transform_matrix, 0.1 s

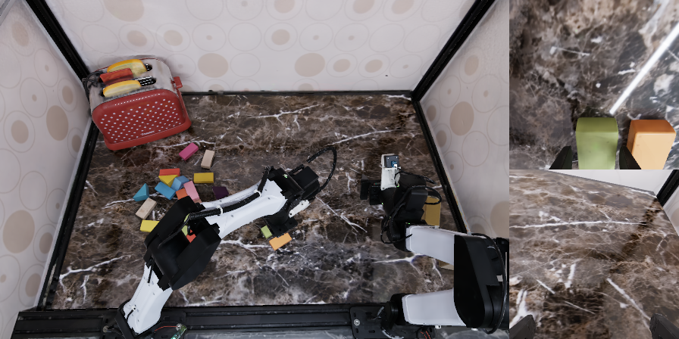R 376 -343 63, 86 -12 -49, -3 -98 19, 93. L 249 -27 27, 0 0 -100, -86 -51 0, 37. Camera -13 44 836, 48 -2 -88, -2 -100 1
right matrix: 0.503 -0.027 0.864 0.376 0.147 -0.982 -0.116 -0.343 0.852 0.185 -0.490 0.063; gripper: 0.093
left matrix: 0.509 -0.861 0.003 0.249 -0.861 -0.509 0.004 -0.027 -0.002 -0.004 -1.000 0.027; gripper: 0.037

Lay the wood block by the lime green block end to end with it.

left matrix: 0.560 -0.827 0.048 0.257 -0.825 -0.562 -0.058 -0.024 0.075 -0.007 -0.997 0.085; gripper: 0.036
